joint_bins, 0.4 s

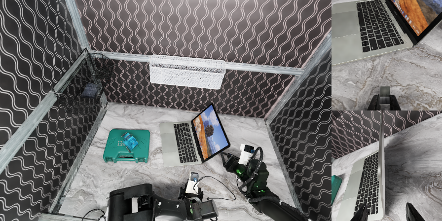R joints 9 73 24 29 -15 30, 360 -205 137, 85 39 -34, 16 -82 -55, 45. L joints -76 111 59 -9 -58 -56, 236 -40 58, 88 -3 -47, -5 -100 -2, 13. Camera -60 76 876, 67 5 -74, 11 -99 3

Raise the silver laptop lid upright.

128 128 128 128 128 128 122 128 128 128 128 128 128 19
